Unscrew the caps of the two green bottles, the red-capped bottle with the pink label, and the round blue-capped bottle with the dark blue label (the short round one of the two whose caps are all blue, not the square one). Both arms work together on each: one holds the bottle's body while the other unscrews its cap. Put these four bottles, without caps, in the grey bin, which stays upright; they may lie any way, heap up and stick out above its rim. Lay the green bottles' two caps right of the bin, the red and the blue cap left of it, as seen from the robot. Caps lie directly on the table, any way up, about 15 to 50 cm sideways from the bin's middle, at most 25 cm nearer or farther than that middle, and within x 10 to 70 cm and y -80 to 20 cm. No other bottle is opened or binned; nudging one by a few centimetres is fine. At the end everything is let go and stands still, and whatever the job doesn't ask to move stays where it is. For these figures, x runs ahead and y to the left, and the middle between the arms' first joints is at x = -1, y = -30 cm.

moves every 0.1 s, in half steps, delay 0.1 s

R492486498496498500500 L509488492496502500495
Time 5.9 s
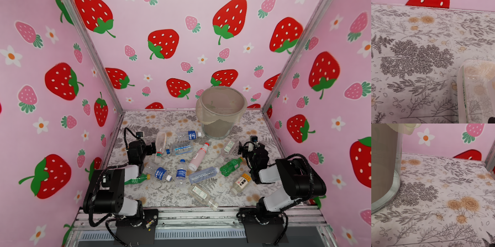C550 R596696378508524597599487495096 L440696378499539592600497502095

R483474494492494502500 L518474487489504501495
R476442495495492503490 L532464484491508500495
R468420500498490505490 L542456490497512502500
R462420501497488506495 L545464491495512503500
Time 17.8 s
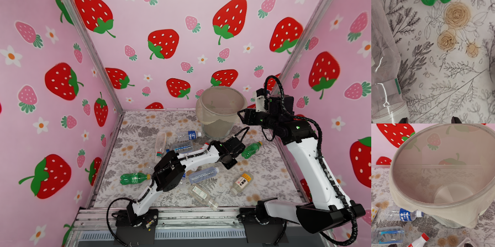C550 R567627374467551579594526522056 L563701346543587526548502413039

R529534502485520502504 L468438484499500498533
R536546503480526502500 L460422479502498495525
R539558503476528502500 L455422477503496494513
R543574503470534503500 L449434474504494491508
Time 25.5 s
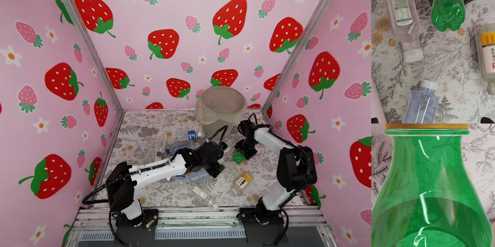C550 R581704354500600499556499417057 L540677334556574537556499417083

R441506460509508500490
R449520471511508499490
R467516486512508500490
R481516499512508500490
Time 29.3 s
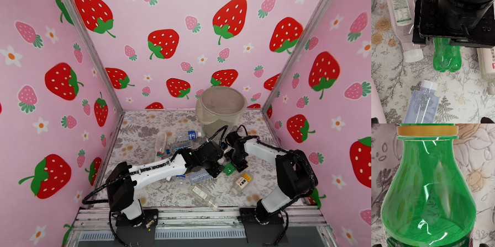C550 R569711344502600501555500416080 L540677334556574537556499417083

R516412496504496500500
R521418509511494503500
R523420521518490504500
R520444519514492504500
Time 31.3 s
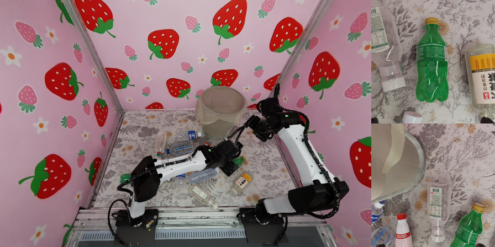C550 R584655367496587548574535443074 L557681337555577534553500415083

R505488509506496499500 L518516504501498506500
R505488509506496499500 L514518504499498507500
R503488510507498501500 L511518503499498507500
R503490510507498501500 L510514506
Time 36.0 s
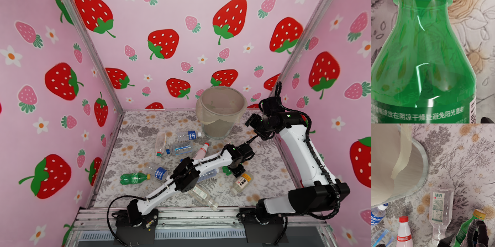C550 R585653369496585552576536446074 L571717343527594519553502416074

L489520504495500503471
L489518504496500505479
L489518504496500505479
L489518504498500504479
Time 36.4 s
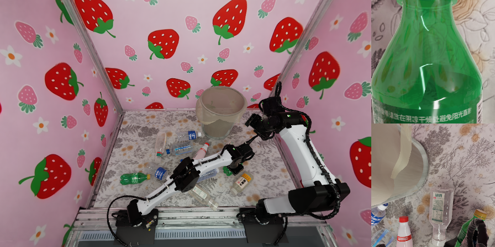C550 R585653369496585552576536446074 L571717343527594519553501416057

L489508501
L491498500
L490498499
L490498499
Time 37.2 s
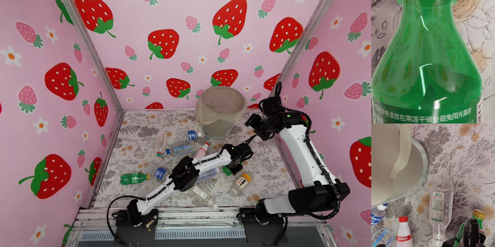C550 R585654369496586552576536446074 L570717343528594518553500415057

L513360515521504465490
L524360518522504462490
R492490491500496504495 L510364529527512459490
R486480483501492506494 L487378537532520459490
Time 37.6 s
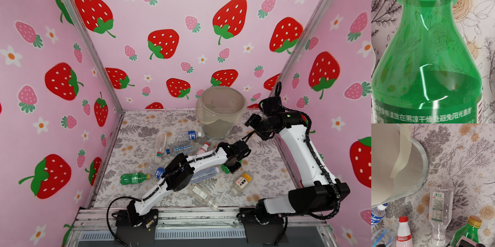C550 R585654369496586552576536446073 L568708344536591522552500415057

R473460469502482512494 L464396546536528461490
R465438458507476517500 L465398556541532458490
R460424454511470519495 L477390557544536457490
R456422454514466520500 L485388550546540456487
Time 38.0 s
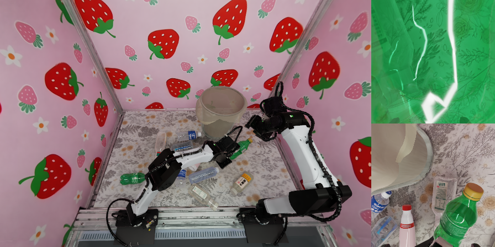C550 R581651365488586550577540450066 L556703350546585526544504410043

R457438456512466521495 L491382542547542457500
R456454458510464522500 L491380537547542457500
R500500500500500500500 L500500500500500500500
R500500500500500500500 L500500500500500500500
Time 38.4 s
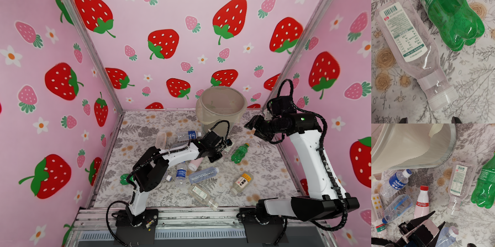C550 R576643359473582551579549462060 L549696357560574530531513406036

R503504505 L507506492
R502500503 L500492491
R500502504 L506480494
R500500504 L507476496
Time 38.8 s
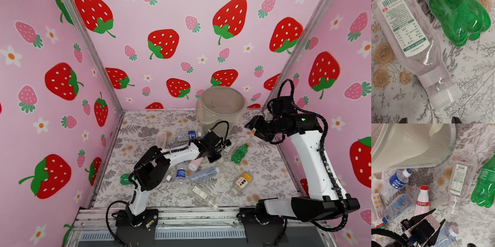C550 R576643359474582551579549462060 L549699356558576529532511406036

L507478496
R507512508497502499500 L505470493502502496510
R511524512494504497500 L504462491502500496510
R518548520486506496500 L506446483502500496523
R526562526484508495500 L512428477502498496518
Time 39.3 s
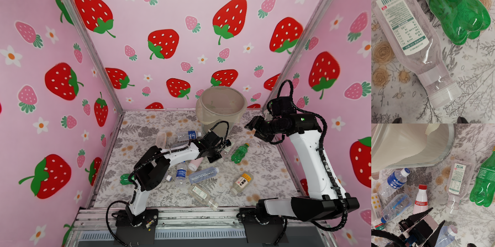C550 R577645359474583549578548460060 L549699356557577528532511406050

R531572531481508495500 L521418472503496494524
R533570534483508494500 L525412472504492491515
R531566535484506493500 L523426471501488490513
R531566535486506492500 L516440472500486491506
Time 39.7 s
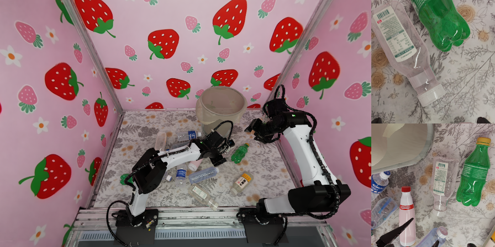C550 R582658362479590537576539449060 L552691350558576529532511406080

R533568534486504492500 L516452475499484489505
R533570534484504493500 L516456475499482489500
R536570535484504493500 L517458474500482488500
R535572533484504493500 L516462472499482487500
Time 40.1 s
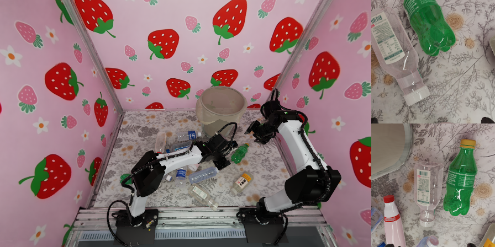C550 R586668366482594530575533442060 L554689346558576530536508407084

R534572531487502493500 L516466472499480487500
R533572530487502493500 L516470475499480487500
R524548523493500495500 L513470486500482488500
R523544521493500495500 L514470488502484487500
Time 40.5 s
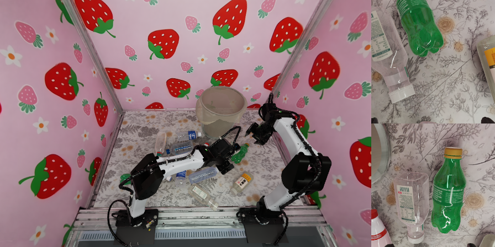C550 R591680369484596521573526437060 L556688341558575532542506410084

R522542518493500495500 L511468491501484486500
R522546518490500494500 L512468489501486486500
R517536513493500495500 L512466493502488487500
R516528512494500497500 L510466494502490487500
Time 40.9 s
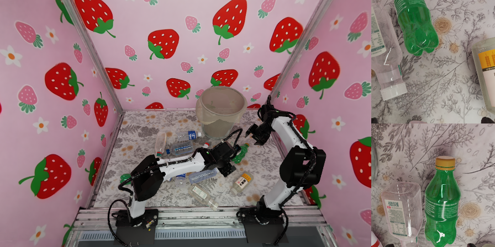C550 R594686371486598517573522435060 L557688338557575533547503412084

R516522512 L511468496505490488500
R516524512495500496500 L511468496505490488500
R513524511495498496500 L510468494505492488500
R512522509495498496500 L509468495503492489500
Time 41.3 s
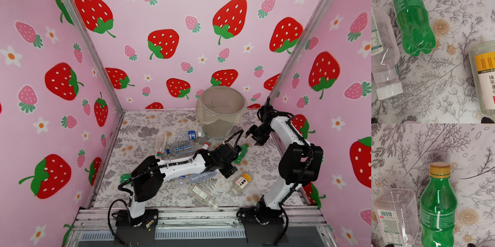C550 R595690372486598514572520433060 L558688337557574535550502413084

R513518511 L508468498503492489500
R513518511496498498500 L510468497503492489500
R513516511 L510468497505494488500
R509510508 L508468498505494488500
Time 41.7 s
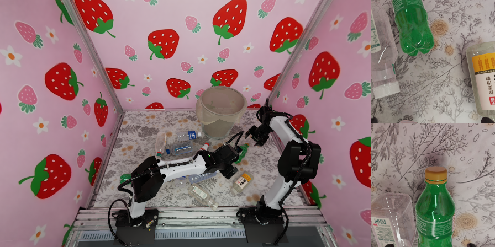C550 R596693373487598512572518433060 L559688336557574535551501414084

R508502509 L507468501506496490500
R505498509 L506468503504496491500
R505498509 L506468503504496491500
R505498509 L506468503504496491500
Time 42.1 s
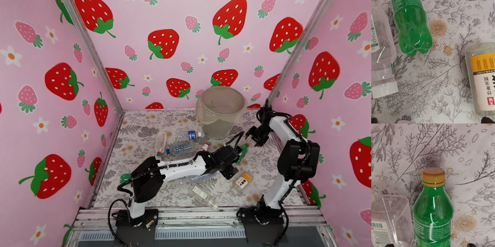C550 R597694373487598511572517433060 L559688336558574536552501414084

R505498509 L506470503504496491500
R505500504 L505478502503498494500
L505488502
hold
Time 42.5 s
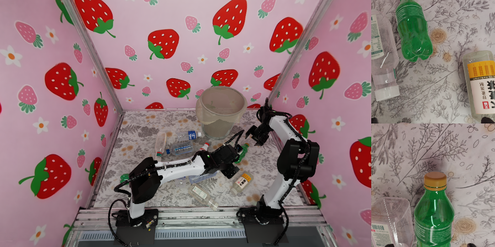C550 R597693374487599512573517434060 L559684336560571538553500415084

hold
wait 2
R501512506
R503524514502502499500
R509548527
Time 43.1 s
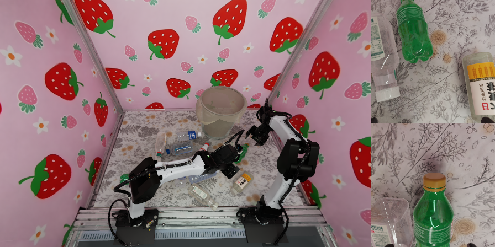C550 R598694375488599511573517434060 L560683336560570538553500415084

R512564537506504499500 L500506500
R510580534 L499506498
R505586529 L497508499
R498586522 L499508498
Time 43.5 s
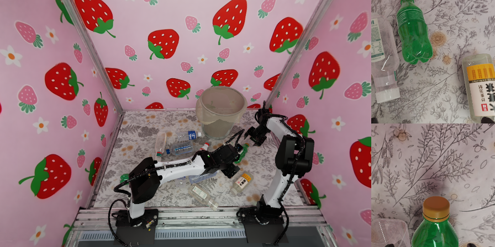C550 R599704379488599512572517433060 L560683336560570538553500415084

R493584516 L497508499
R490572503500502500500 L499506498
R489560497497502499500 L497506499
R492536498 L497506499
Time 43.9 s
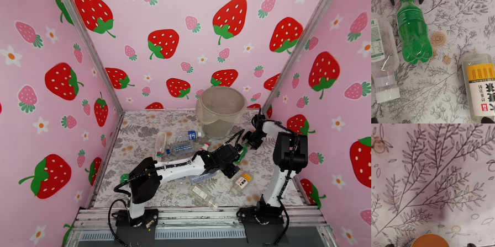C550 R599716380488599512572517433060 L560683336560570538553500415084

R491520496 L497506499
R491510496498502501460 L499506498
R491510492498502501460 L497506499
R491510492497502502480 L497506499
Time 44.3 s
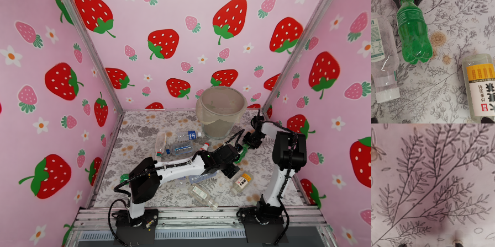C550 R599718381489599512572517433035 L560683336560570538553500415084

R490510490497502502491 L497506499
R490510490497502502491 L499506498
R490510490497500502491 L499506498
R489498476497502502490 L499506498
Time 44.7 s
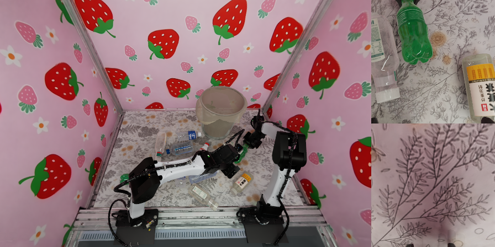C550 R599718381489599513571517432029 L560683336560570538553500415084

R489486465496504500490 L497506499
R481480442497512499490 L499506498
R476474429500518500490 L499506498
R471474420502524499490 L499506498
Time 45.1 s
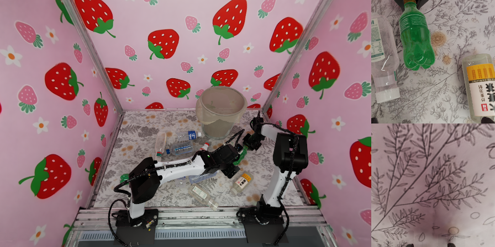C550 R597719375489599511569516430029 L560683336560570538553500415084

R470472430506526499490 L499506498
R470478443511526499490 L497506499
R469486449513528499490 L498504501
R476496461509524500490 L500504500
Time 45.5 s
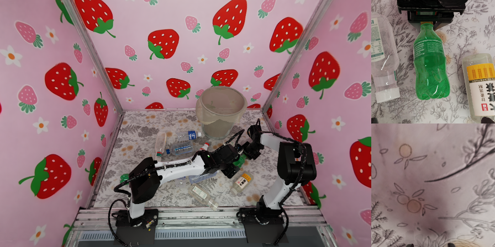C550 R591718360490599510562514423029 L560683336560570538553500415084

R482500471507520501490
R492496493506514499490
R498496497504510500490
R502496499503504498528
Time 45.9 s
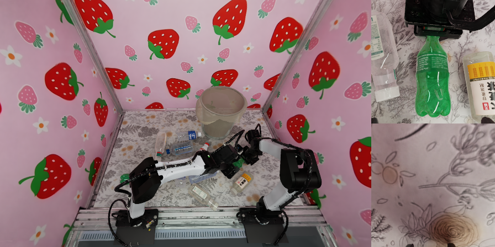C550 R588719356491599512555516418029 L560684336560571538553500415084

R503496498503502498528
R503494501503502498518
R503490505
R501490506
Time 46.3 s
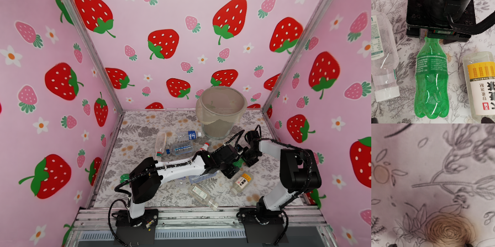C550 R588720355491599512554515417056 L560684336560571538553500415084

R502490503
R504470491497500499500
R505452476493500499500
R508414477495498498500
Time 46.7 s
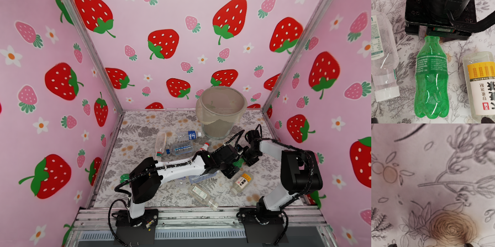C550 R588717355492599514554516417056 L560684336560571538553500415084

R511380482499496498500
R509360508513490495500
R507358521522484490500
R506366527525480488500
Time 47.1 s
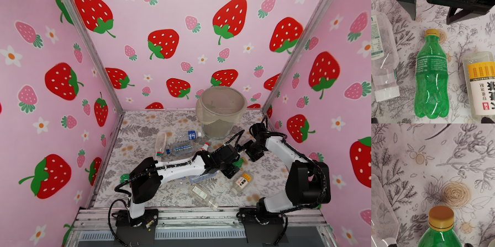C550 R588698357493598521555521419056 L560684336560571538553500415084

R504368528524478486500
R502368529526478485500
R502366529525478483500
R503366526527480482500
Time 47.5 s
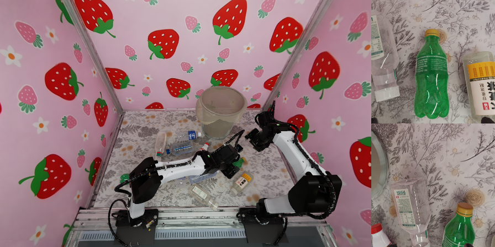C550 R589676364496593537563531429056 L560684336560571538553500415084

R504364528527480482500
R504410516517484486500
R505456504506490490500
R502498496496492493500
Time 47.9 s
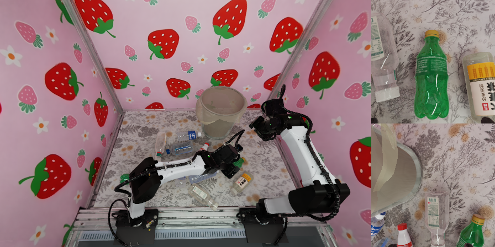C550 R589656369499586551570537439056 L560683336560571538553500415084

R501504497495494496500
R501502502498494497500
R500500504
R500500504
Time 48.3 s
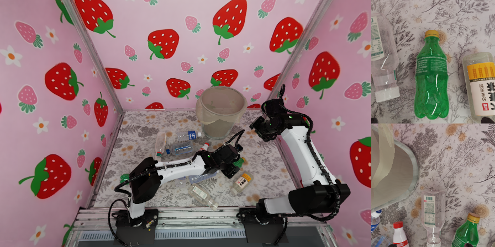C550 R589657368499587549571535440056 L560683336560571538553500415084

R501500506
R501498506
R500498504
hold
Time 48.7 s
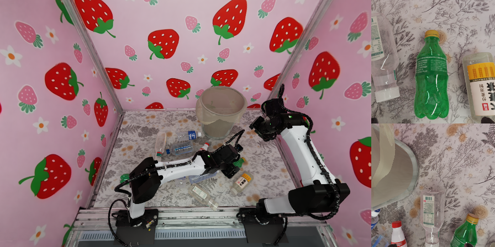C550 R589656368499587549573534441056 L560683336560571538553500415084

hold
hold
L501510502497500506500
L504522502492500514500
L506544506484500528500
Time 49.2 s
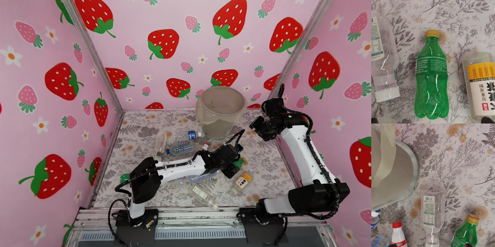C550 R589656368499587549573534441056 L561683336559571538553501415084

L503568505477500541500
L497584502471500551500
L483590498467500555500
L477594499466498554500
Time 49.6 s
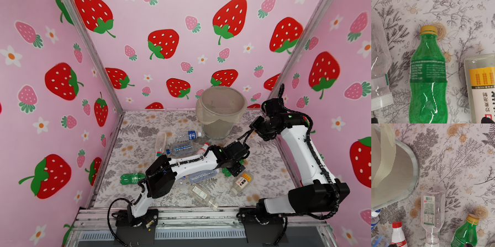C550 R589656368499587549573534441056 L566690338549582531552501415084

L475594500469498550500
L480596502476498539496
L485592502483498530500
L481568499487498521500
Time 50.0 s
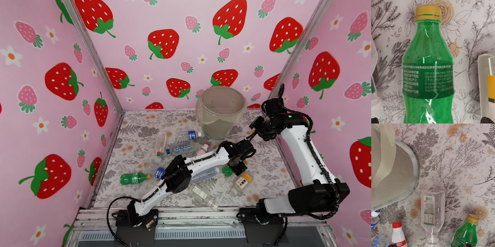C550 R589656368499587549573534441056 L569702340533592522552501415082

L488556502492498514500
L492546507495498507500
L498544508
L501546511
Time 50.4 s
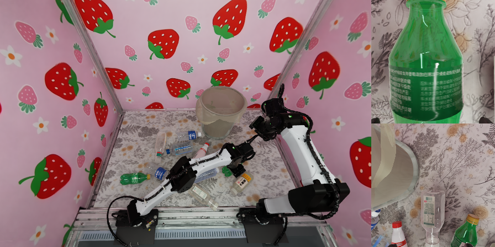C550 R589656368499587549573534441056 L568710340527594519552502415081

L501536511
L501530511
L499526510
L499526510
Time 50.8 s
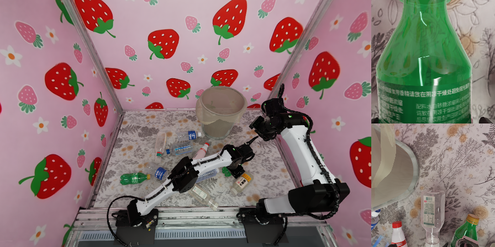C550 R589656368499587549573534441056 L569715341526595518552502415081

L498532508
L494534506
L490534503496498505500
L488532502497498506500
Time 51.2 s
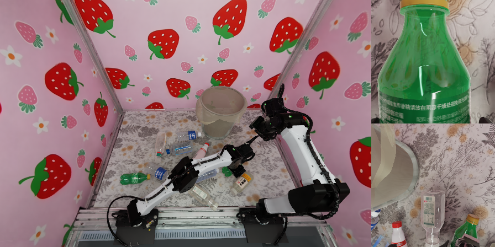C550 R589656368499587549573534441056 L570715342528594519552502415081

L488530502497498506470
L488528502497498506470
L488526502496498505484
L488526502497498506494
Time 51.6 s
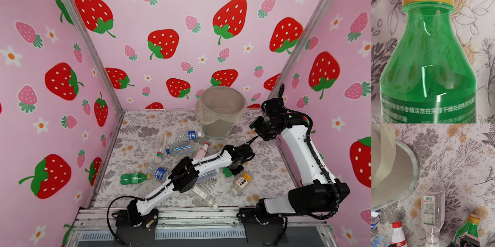C550 R589656368499587549573534441056 L570715342528594519553501415058

L487524501497500506494
L487524498497500506494
L487520498497500506504
L487514498497500506500
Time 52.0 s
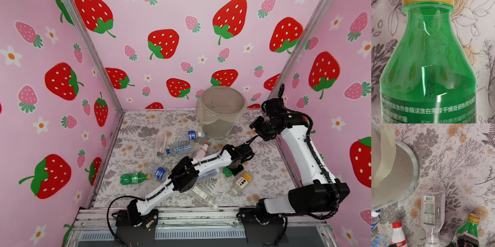C550 R589656368499587549573534441056 L571715342529594518553500415057

L487514498497500506500
L487514498497500506500
L487514498497500506500
L487514498497500506500
L487514498499500507500
L487514498499500507500
L487514498499500507500
L487514498499500507500
R490492499501496502500 L485498497499500507500
R482484496500492504500 L483480494498500505500
R469470494502486508500 L480450493500500504500
R456464491504480511500 L480422493501500502500
R457472490501480511500 L480412493
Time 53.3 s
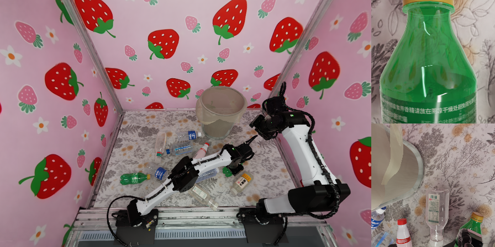C550 R588653368496586551573537443056 L570715342528594517553500415057

R455474486500478509500 L490386499508502491500
R457470485500478509500 L506364506513502479500
R458472487500478509500 L509356508516504475500
R455468486501476511500 L500358521525512467500
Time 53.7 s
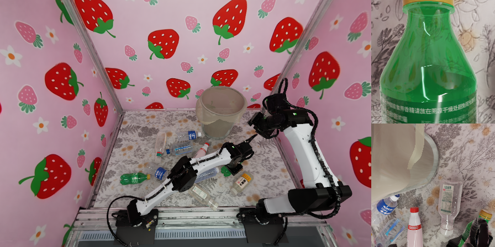C550 R582647367487584552575543450056 L567710341527595517553500415057

R450468485500472512500 L485376531531522462500
R446464482502468515500 L477400541540530457500
R447464479502468515500 L496402558546534447500
R451474470503468514500 L509394561550538442500
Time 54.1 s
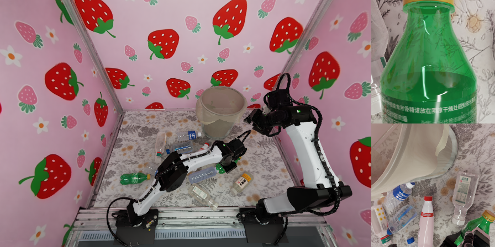C550 R575640366476582552577549459056 L559705343534592521546503411057

R453480465503466514500 L514388557550542442500
R457492456505466513500 L506382552550542446500
R461492447509468511500 L500374548549542449500
R464498440510470510500 L501360546551542448500
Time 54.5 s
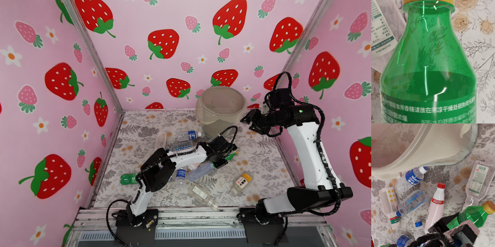C550 R569638361463579548578555470056 L552701351555579527531511406057

R466498444514472508500 L504350544553544447500
R465504451514472508500 L504348539555544446500
R466508457513474507500 L504352535555546446500
R463512463512478509500 L501362530555546446500
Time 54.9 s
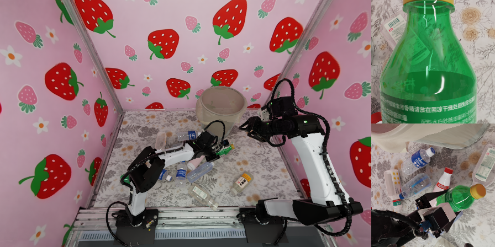C550 R566639353456577547578558478056 L547694358569566529521520404057

R463516468510480510500 L500370525553546447500
R470510480509486508500 L510380513546536456500
R471510493508492509500 L511384507545534458500
R471512502505498509500 L511384503545534458500
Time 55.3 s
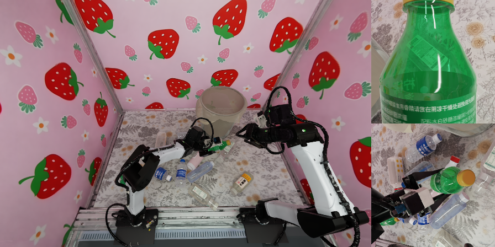C550 R562642348450575544578561485056 L543689363582551526511530405057

R471518502501500511500 L506388503545534461500
R479508503503502510500 L505394504537524468500
R483504507502504508500 L508400502536522470500
R483502507504504507500 L509410495533522472500
